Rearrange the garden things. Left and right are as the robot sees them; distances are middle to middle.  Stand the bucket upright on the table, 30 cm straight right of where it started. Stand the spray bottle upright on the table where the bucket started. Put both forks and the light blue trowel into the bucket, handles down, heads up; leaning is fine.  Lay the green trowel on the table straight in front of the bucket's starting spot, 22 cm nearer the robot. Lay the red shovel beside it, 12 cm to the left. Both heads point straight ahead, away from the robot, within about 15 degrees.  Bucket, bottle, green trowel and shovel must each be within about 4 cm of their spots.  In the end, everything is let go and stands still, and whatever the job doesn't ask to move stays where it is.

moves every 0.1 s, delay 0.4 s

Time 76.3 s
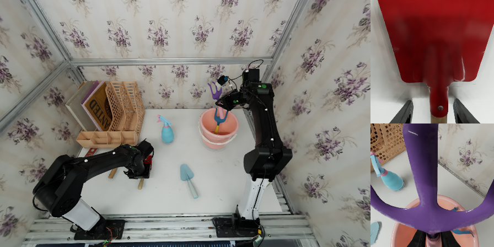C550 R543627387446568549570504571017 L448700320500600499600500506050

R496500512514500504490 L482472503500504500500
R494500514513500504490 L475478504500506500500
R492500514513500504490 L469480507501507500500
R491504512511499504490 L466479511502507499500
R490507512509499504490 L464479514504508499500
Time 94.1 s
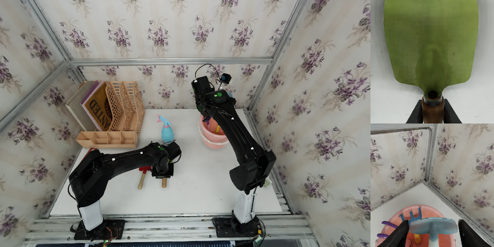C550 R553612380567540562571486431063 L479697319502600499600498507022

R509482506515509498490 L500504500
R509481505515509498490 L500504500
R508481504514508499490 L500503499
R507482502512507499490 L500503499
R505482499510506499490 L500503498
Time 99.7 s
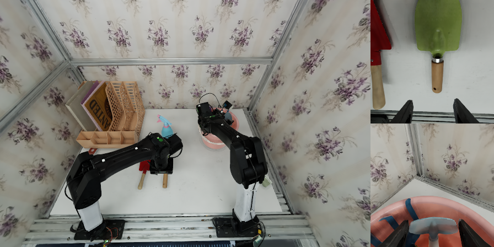C550 R564652389577535553555503417063 L477681318496600496600504506050

R499513505 L508479508506500493500
R499513505 L508479508506500493500
R499511504 L507482507506500494500
R500506502 L505489505504500496500
L502497503
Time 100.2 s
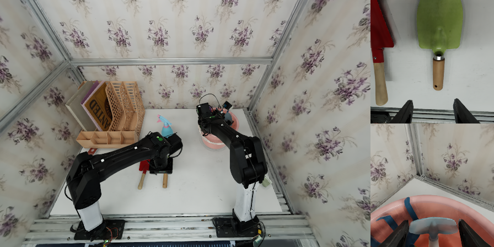C550 R564652389578535553555503417063 L477680318495600496600505506050

L502502502
L501503502
L501503502
L501503502
L501503502
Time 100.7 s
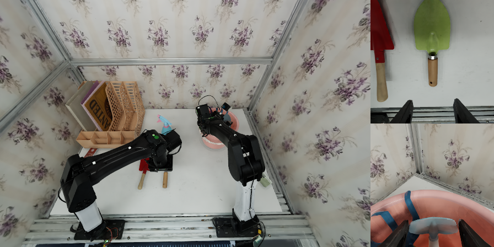C550 R563656390578535552555501417063 L479674319501600501600499506050

L500502501
L500502500
L499502500
L499502500
L499502500
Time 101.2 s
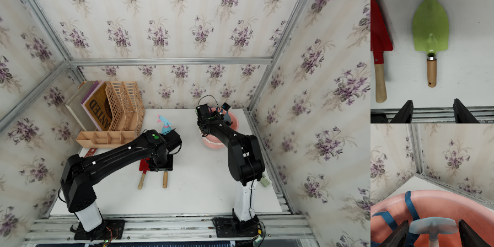C550 R563656390578535552555502417063 L479674320502600502600498506050

L499502500
L499502500
L499502500
L499502500
L499502500
L499502500
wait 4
R500499500500500500518
R500499500500500500518
R500499500500500500516
hold
hold
hold
R492493495
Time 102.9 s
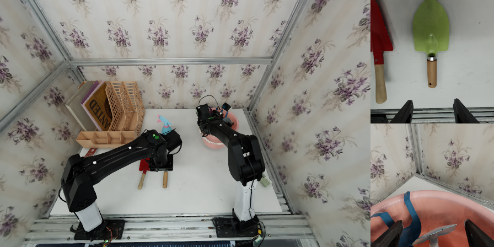C550 R564656390578535552555502417079 L479674320501600502600498506050

R485487490
R476476484
R467465479
R468462478
R475466475501500500500
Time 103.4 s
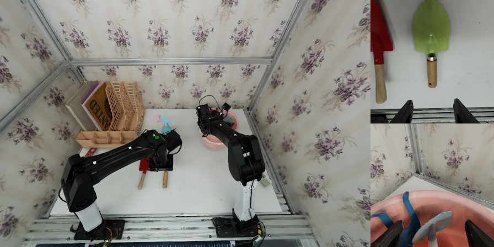C550 R564656389578535552555501416079 L479674320501600502600498506050

R493473473501497503500
R507476471501493506500
R521478469503490509500
R526480474505487512500
R520487485504489511500
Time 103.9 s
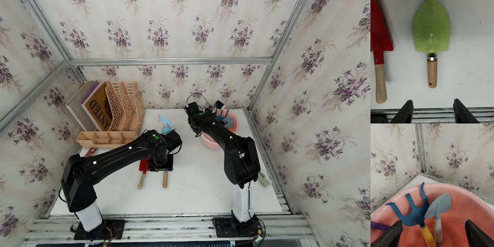C550 R551647384576536554557503418079 L479675320501600502600499506050

R518493490504487512500
R516499490504485512500
R519503485503484512500
R521499484505484514500
R519497486507483515500
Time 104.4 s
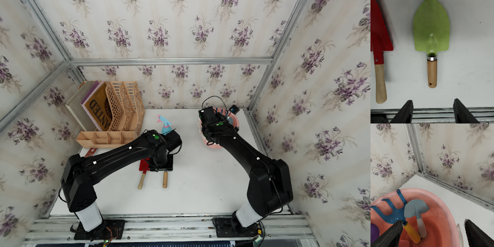C550 R561641370569540560562510422079 L479675320501600502600499506050

R514501488506482514500
R511506490505481513500
R507507493505481512500
R505507495505482511500
R500503498505483509500
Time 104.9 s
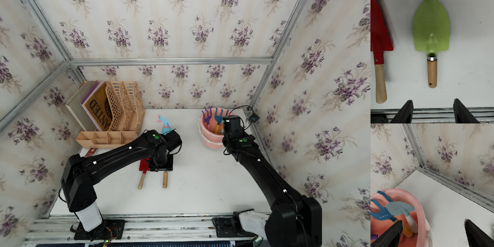C550 R575642359554548569567524430079 L479675320501600502600499506050

R497501501506484507500
R496500502505485506500
R496499503505487505500
R496497504505489504500
R495497504505490503500
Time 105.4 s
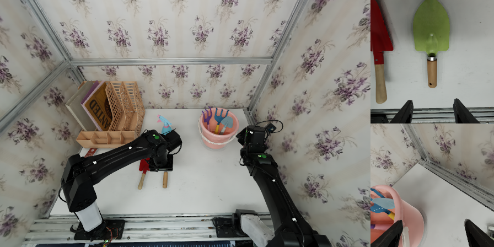C550 R584647352539553575570536439079 L479675320501600502600499506050

R496496503505490502500
R498496502505491502500
R498495502506491502500
R495493504505492501500
R493492506505493500500
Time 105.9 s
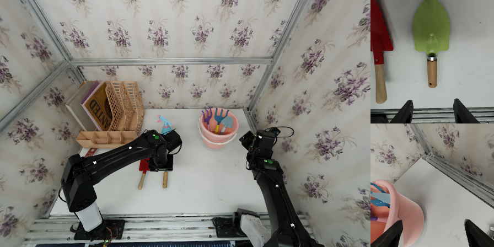C550 R586650350530554578572541444079 L479675320501600502600499506050

R493491507505494500500
R494491506505495499500
R494491506505495499500
R495491505504495499500
R496492505504496499500
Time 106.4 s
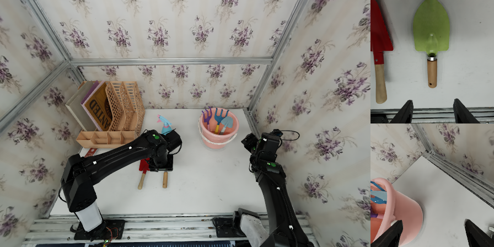C550 R588651349526555580573543447079 L479675320501600502600499506050

R497494503503497500500
R499496502
hold
hold
hold
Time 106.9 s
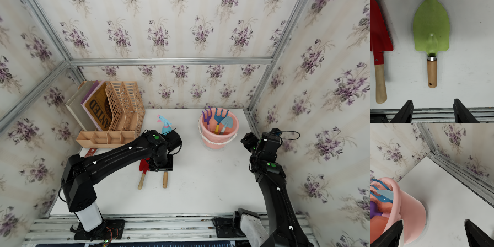C550 R586649350523552582575545451079 L479675320501600502600499506050

hold
hold
hold
hold
hold
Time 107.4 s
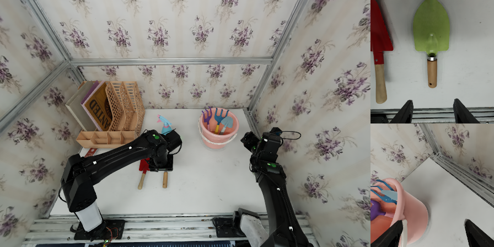C550 R586648351522550584576545453079 L479675320501600502600499506050

hold
hold
hold
hold
hold
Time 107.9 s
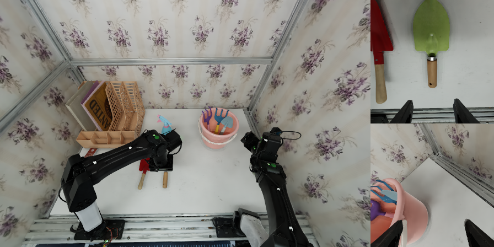C550 R586648351522550584576545453079 L479675320501600502600499506050

hold
hold
hold
hold
hold
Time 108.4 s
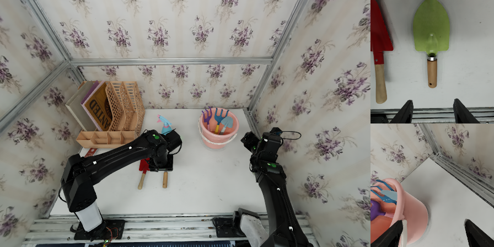C550 R586648351522550584576545453079 L479675320501600502600499506050

done
